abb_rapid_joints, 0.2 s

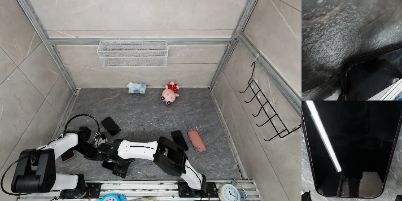R joints 74 123 94 -63 0 1, 113 79 31, -2 -3 -100, 95 -30 -1, 87. L joints 0 80 35 -54 31 20, 155 219 28, -15 -52 -84, -24 -81 54, 12. Camera -117 -57 888, 64 -1 -77, -1 -100 0
T_ROB_R: MoveAbsJ [73.9,123.2,94.1,-63.1,0.0,0.8], vmax, fine, tool0;
T_ROB_R: g_MoveTo 86.6;
T_ROB_L: MoveAbsJ [0.2,80.1,34.9,-54.5,31.3,19.5], vmax, fine, tool0;
T_ROB_L: g_MoveTo 12.1;

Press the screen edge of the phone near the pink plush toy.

T_ROB_R: MoveAbsJ [74.5,124.0,94.8,-62.3,0.1,2.3], vmax, fine, tool0;
T_ROB_R: g_MoveTo 87.2;
T_ROB_L: g_MoveTo 11.1;
